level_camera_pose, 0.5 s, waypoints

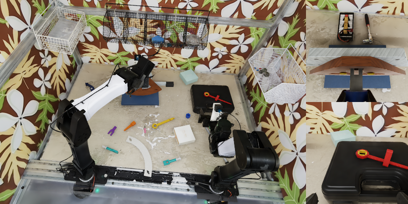R 330 776 487, 2 20 98, 100 -2 -2, 95. L -56 645 584, -2 71 70, 100 1 1, 26. Camera 876, 2 82 57, 100 -3 0
R582694372502520598600498498095 L486661396498571570600501501026

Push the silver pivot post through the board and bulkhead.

R583694372502520598600498498095 L487662401499572570600501501000
